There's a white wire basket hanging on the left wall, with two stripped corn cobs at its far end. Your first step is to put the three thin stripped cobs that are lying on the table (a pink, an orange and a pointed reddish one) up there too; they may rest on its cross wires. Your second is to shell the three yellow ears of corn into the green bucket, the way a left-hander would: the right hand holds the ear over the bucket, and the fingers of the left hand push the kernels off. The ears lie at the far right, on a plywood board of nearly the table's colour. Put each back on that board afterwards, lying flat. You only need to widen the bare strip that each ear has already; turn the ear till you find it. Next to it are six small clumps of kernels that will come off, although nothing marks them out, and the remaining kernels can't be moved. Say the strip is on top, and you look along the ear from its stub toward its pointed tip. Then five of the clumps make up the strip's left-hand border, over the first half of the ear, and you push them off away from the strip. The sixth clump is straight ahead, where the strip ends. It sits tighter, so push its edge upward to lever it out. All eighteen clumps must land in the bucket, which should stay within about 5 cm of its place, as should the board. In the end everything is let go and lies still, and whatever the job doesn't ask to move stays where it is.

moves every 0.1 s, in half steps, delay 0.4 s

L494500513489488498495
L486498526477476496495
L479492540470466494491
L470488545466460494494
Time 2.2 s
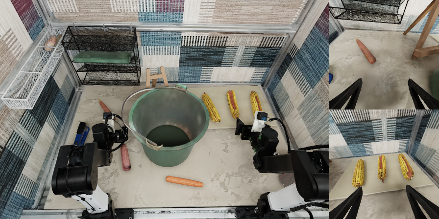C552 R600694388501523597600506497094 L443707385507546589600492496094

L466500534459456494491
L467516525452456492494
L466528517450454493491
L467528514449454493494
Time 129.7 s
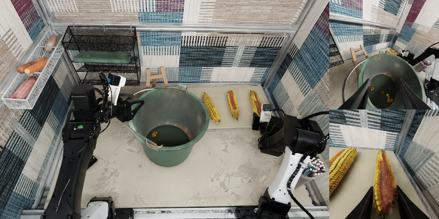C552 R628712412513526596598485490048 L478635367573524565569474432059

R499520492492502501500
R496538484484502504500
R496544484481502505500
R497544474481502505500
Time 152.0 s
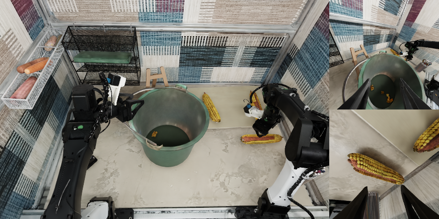C552 R618701378521598501578483560071 L478635367572524565569474432059

R499460520575582461500
R498460518580578464500
R500462517585574464500
R501466515587570465500
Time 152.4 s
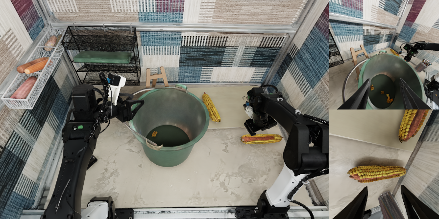C552 R614700377540591509588459523071 L478635367572524565569474432059

R501468515589566465500
R502472516592562466500
R503482514592558466500
R506494511590550467500
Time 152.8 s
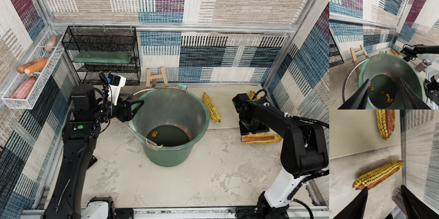C552 R610700376558580516581444482071 L478635367572524565569474432059

R505496507588544467500
R505492509584536469500
R503486514581530472500
R505484513570522476500
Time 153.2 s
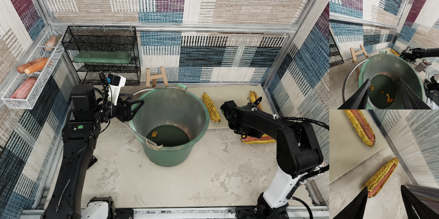C552 R608700376573564524563448443071 L478635367572524565569474432059

R504482511560516478500
R503480509546510481500
R503480509536504482500
R503480509526502484500
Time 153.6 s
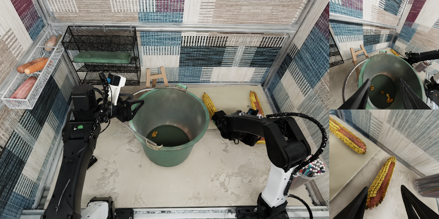C552 R607703375584547526546464419071 L478635367572524565569474432059

R503480509518500485500
R500480511514498486500
R500480511512496487500
R500480511510496486500
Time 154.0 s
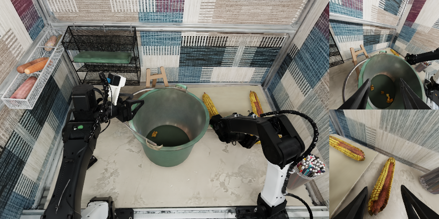C552 R608704375587539528539478411071 L478635367572524565569474432059

R499482509508496488500
R500488506505498492500
R500492504504498494500
R500496504
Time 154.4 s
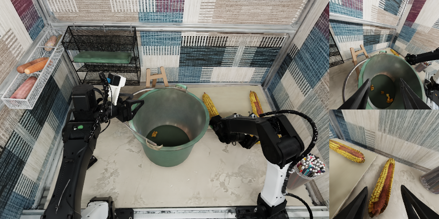C552 R608703375588537529538481409071 L478635367572524565569474432059

hold
hold
hold
hold
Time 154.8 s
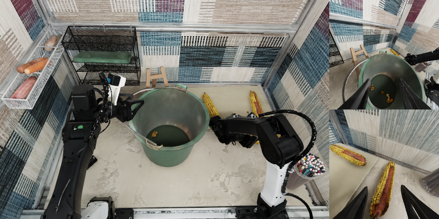C552 R608701376589532531538482409071 L478635367572524565569474432059

R497508499499510513500
R497516499496520523500
R496522495494528534500
R499528485491534540500
R502532476488538543500
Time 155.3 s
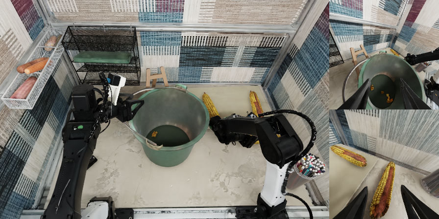C552 R608701376590531532538482409071 L478635367572524565569474432059

R503534473484538544500
R500536472484538544500
R498534471484538544500
R495536474486536542500
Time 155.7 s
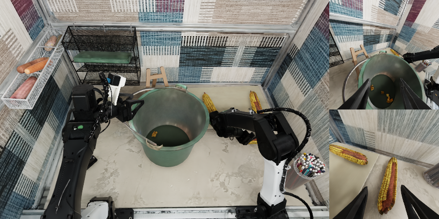C552 R606703379588542523531488406071 L478635367572524565569474432059

R493536475485534540500
R493538475488524530496
R493536475489516521500
R494532479490510514500
